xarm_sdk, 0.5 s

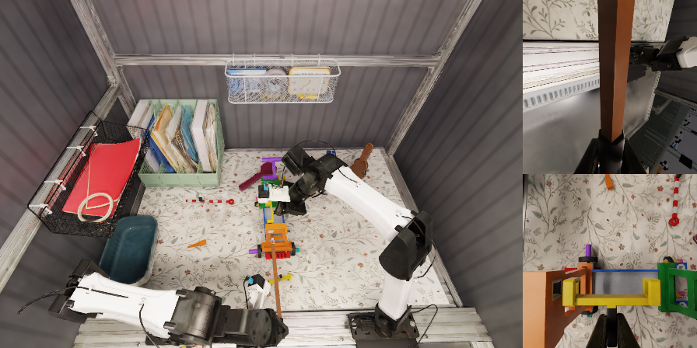R 296 0 203, -3 47 -88, 100 4 -1, 7. L -29 21 196, 2 -69 -72, 2 -72 69, 17. Camera -107 67 894, 63 -1 -78, -2 -100 0
right.set_servo_cartesian([295.5, 0.0, 203.2, -179.3, -28.3, 92.0])
right.set_gripper_position(69)
left.set_servo_cartesian([-28.7, 21.0, 196.4, 136.4, 0.2, 1.7])
left.set_gripper_position(160)

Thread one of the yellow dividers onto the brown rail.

right.set_servo_cartesian([286.9, 0.3, 206.4, -179.3, -28.5, 92.1])
right.set_gripper_position(0)
left.set_servo_cartesian([-24.4, 20.7, 198.7, 134.9, 0.8, 2.2])
left.set_gripper_position(0)
